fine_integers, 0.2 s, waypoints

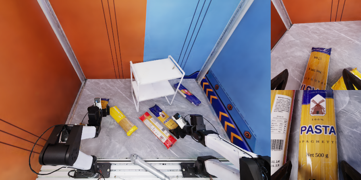R 246 -218 32, 49 44 -76, 65 -76 -2, 85. L 387 322 91, 92 14 -37, 11 -99 -10, 96. Camera -54 57 792, 65 0 -76, 0 -100 -1
24578,-21836,3242,-25589,-9261,-9420,8530,38694,32158,9067,-24888,-498,-16739,9628

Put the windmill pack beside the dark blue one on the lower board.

25506,-21641,2462,-25647,-9133,-9814,8500,38698,32159,9075,-24885,-500,-16743,9627
